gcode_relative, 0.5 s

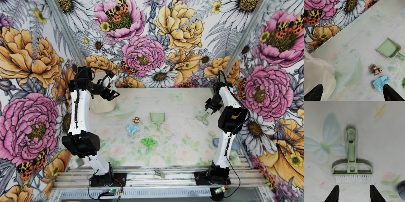R 423 -385 90, -7 7 -100, -71 -70 0, 41. L 418 281 328, 56 -49 -66, -70 -71 -7, 86. Camera -125 56 884, 64 -1 -77, -1 -100 0

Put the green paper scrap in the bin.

T1 G91 G1 X0.0 Y0.0 Z0.0 A0.0 B0.0 C0.0 S41.9
T2 G91 G1 X-76.7 Y-81.6 Z-88.7 A12.0 B8.6 C-22.8 S86.2
